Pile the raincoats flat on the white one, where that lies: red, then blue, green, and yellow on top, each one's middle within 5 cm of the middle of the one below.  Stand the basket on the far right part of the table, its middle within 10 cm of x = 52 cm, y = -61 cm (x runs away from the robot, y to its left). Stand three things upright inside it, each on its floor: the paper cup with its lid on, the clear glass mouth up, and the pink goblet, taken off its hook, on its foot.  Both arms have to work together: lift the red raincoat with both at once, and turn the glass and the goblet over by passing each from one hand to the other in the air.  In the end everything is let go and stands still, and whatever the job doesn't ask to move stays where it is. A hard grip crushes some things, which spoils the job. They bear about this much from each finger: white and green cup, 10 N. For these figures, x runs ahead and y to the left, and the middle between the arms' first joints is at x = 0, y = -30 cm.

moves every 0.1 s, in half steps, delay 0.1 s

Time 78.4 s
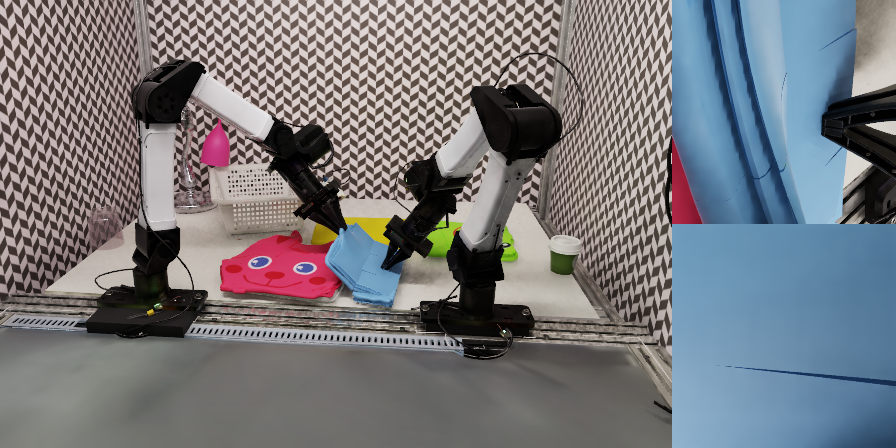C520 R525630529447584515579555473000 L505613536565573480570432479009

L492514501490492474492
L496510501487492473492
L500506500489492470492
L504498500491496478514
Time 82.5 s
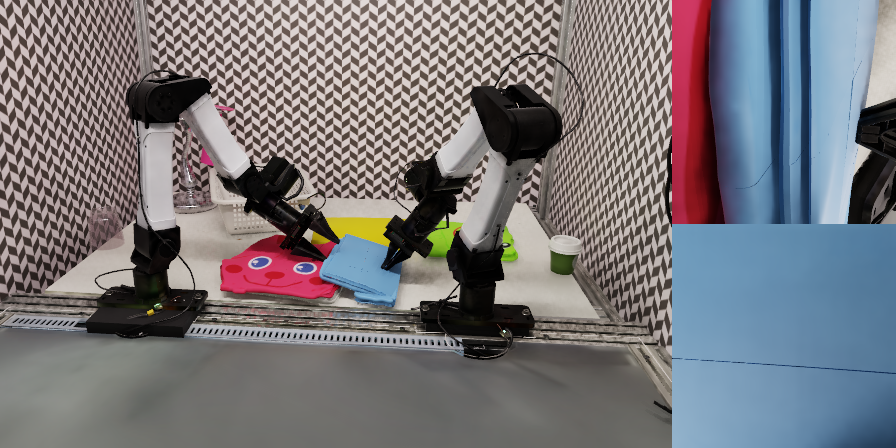C520 R525630529447583515579555473000 L500624535582555482554416492045

L533500507503494501500
L537500507
L541498506
L536496505
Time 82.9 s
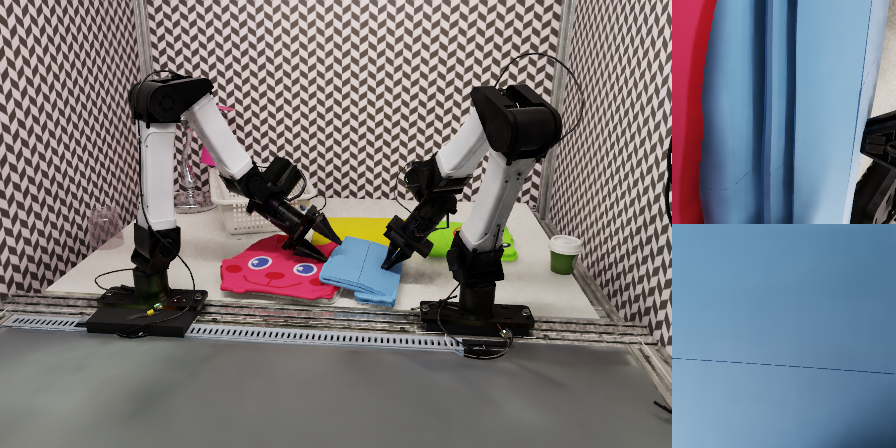C520 R525630529447583515579555473000 L502624535581556483556417492045

L525498510
L519496512503496497500
L519496512503496497500
L519496512505496496500
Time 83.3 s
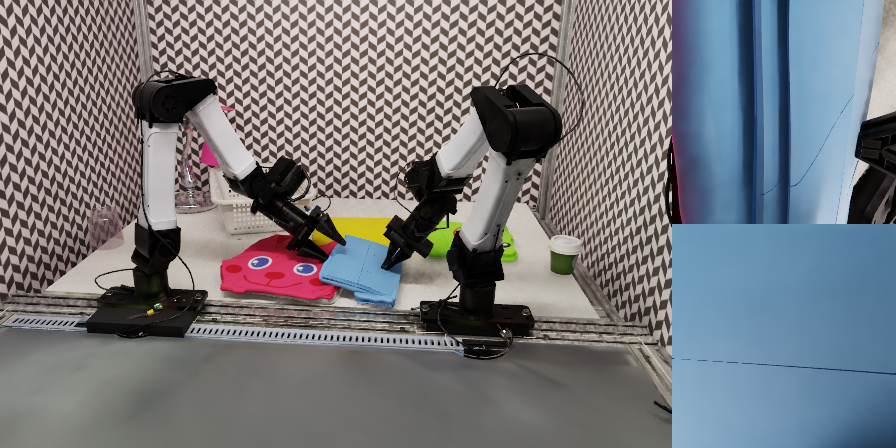C520 R525630529447583515579555473000 L502624535581556483556417493045

L519496510505496496500
L516496509
L511496507
L508496505
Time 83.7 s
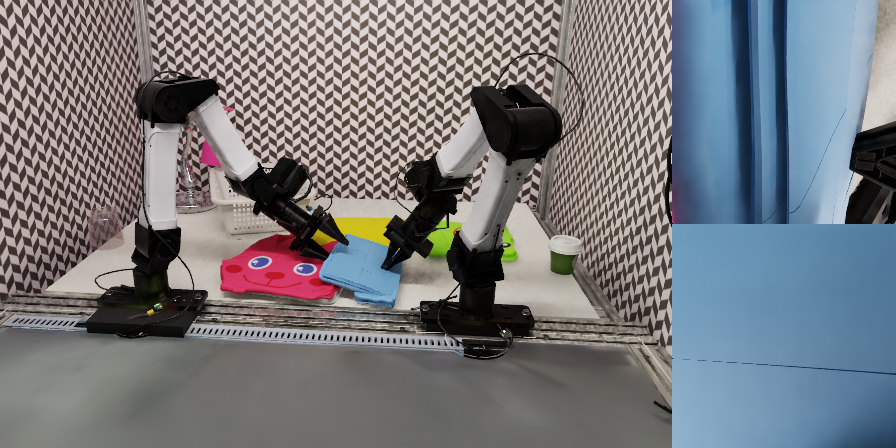C520 R525630529447583515579555473000 L504625536582556485555417492045

L505496502
hold
hold
hold
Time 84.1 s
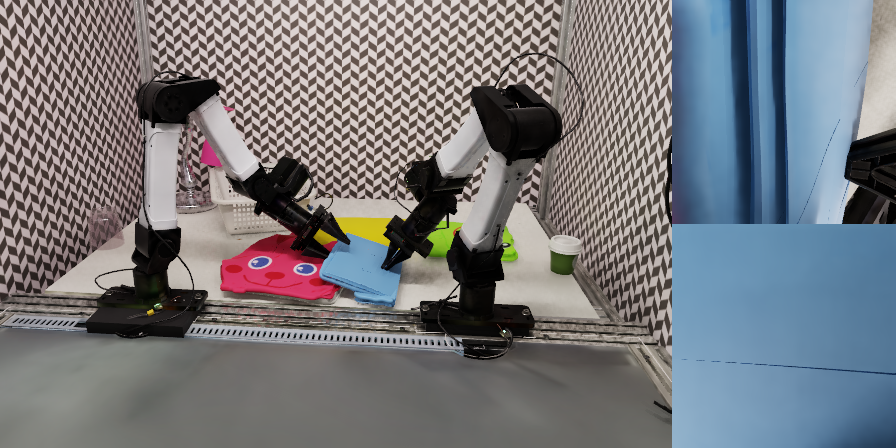C520 R525630529447583515579555473000 L505624536582556485555417492045

L500498500500502500487
L500496500500502500487
L502492499499502498483
L506488500500504496490
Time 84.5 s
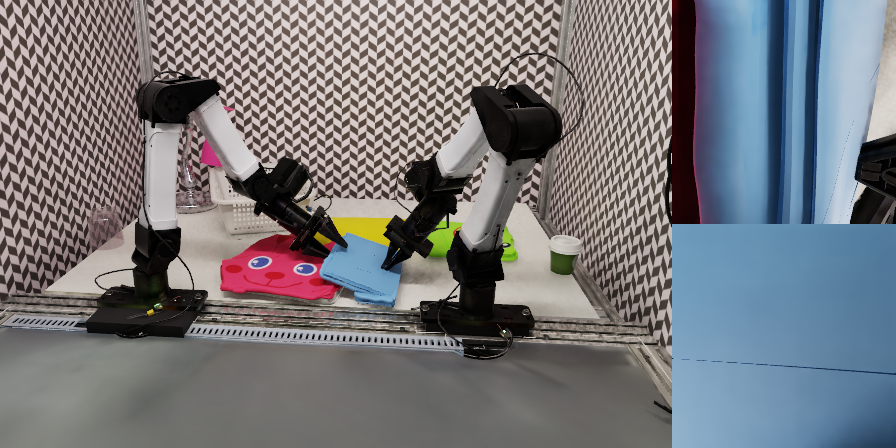C520 R525630529447583515579555473000 L504625536581557486557418494029

L508486499502504495470
L510484498502504493475
L510484498503504492480
L510484498503504492481
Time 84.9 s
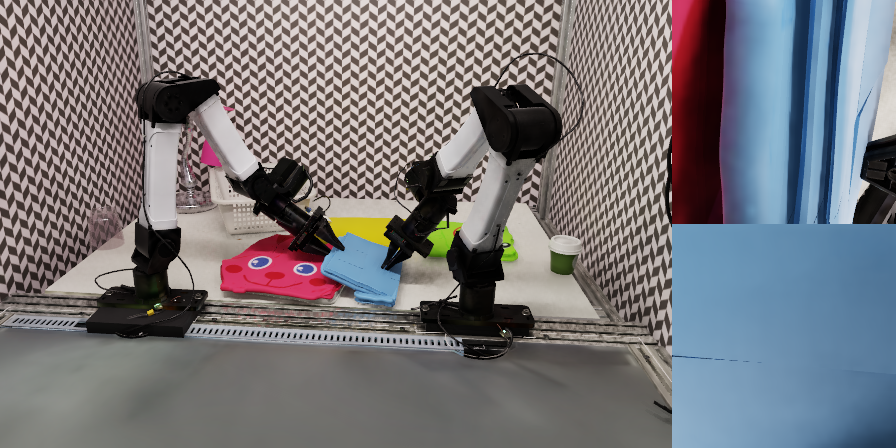C520 R526630529447583515579555473000 L503625536581557485557418494020

L510484498504504494481
R506488498 L510486498504504494490
R507474497 L510486498504504494490
R511464496 L510486498504504494490
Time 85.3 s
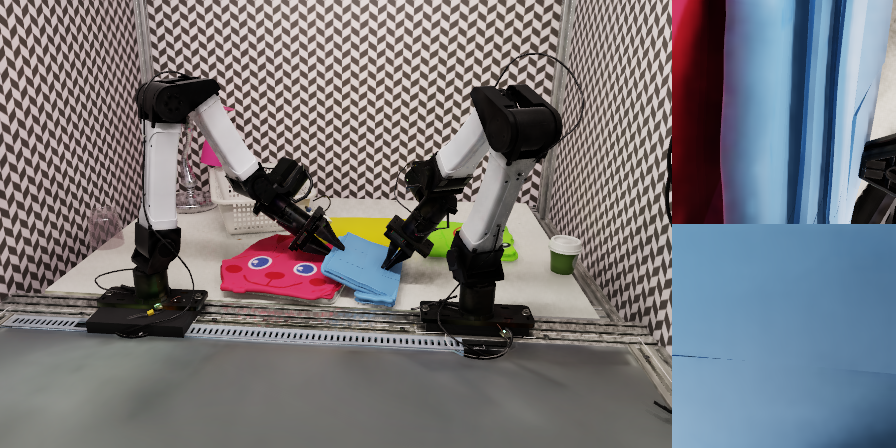C520 R526630529447584515579555473000 L504625536581557485557418494019

R506466500 L506492498
R500456511506498504500 L497500497500502500483
R496454517510498505500 L495502498498500501483
R495450521510498505500 L495502498498500501484
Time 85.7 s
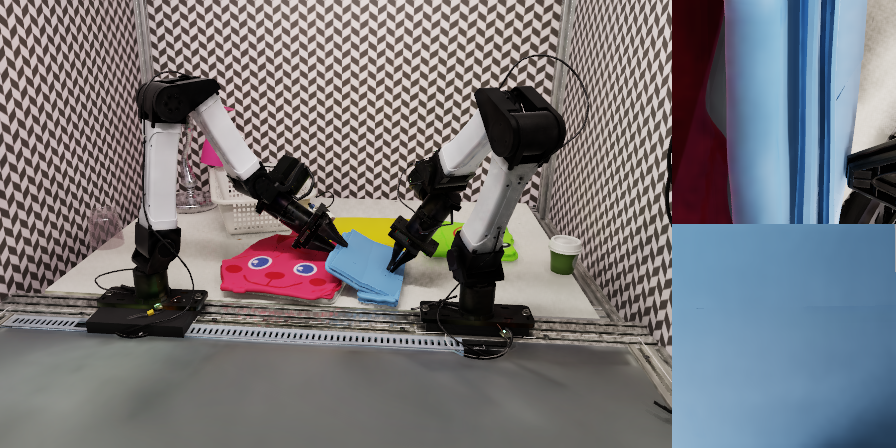C520 R528628525449586511580551470000 L505623536582555485554417492017

R495448521511498507500 L495502498
R495450521511498507500 L495502498
R496450519511498507500 L495502498
R492454518511498507500 L495502498
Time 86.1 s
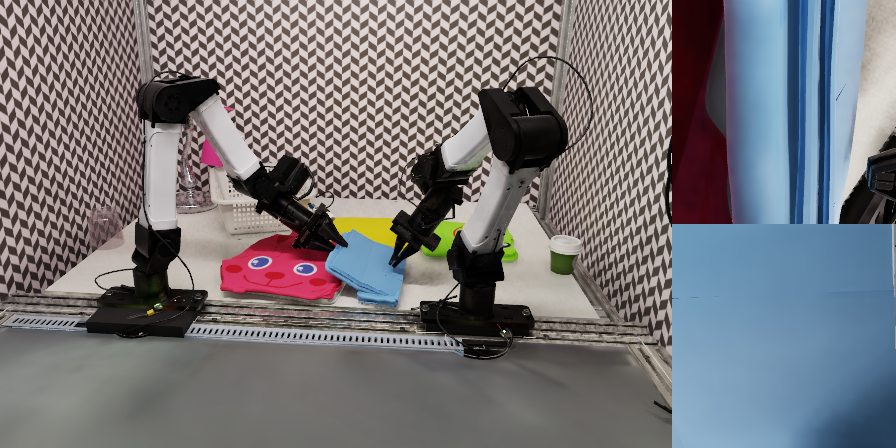C520 R529625525450586512581551470000 L505623536582555485554417492017

R491458521511498507500 L495502498
R489464521509498507500 L497502497
R489466521511498507500 L496502495
R490464523511498507500 L496502495
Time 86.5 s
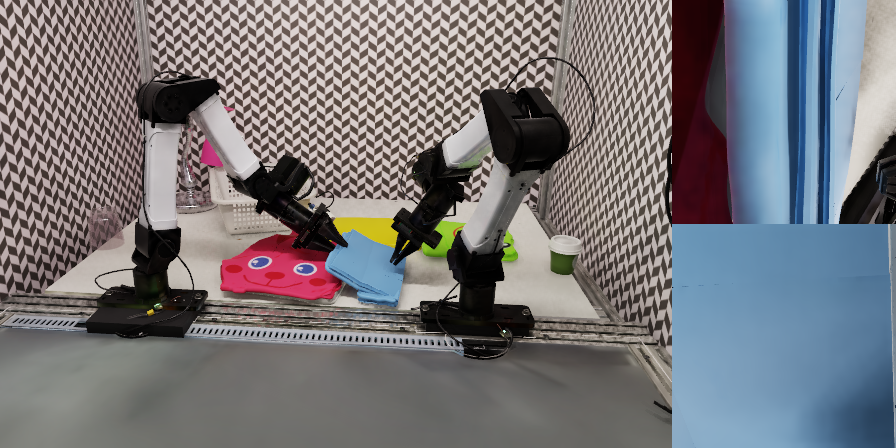C520 R530625525450586511581551470000 L505623536582555485554416492017

R490466523511498507500 L496502495
R489470521511498507500 L496502495
R492482512507498506500 L497502497
R495492504
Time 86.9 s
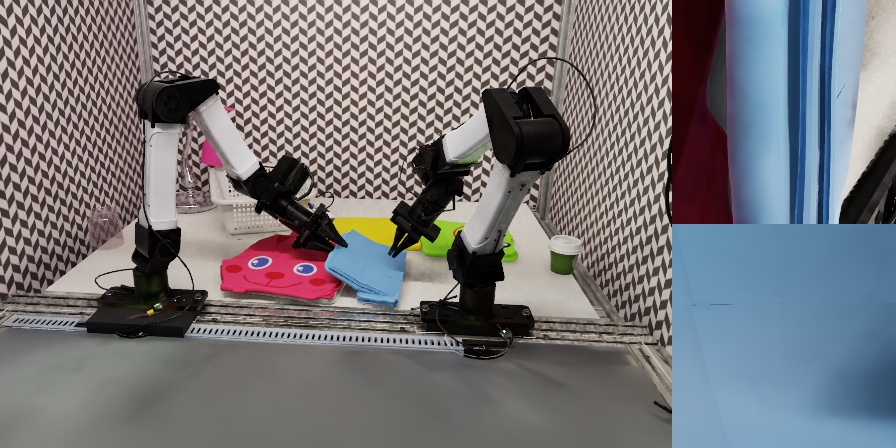C520 R529621527449585514580553472000 L505623536582555485554416492017

R497494503
R497496503
R499498503
hold
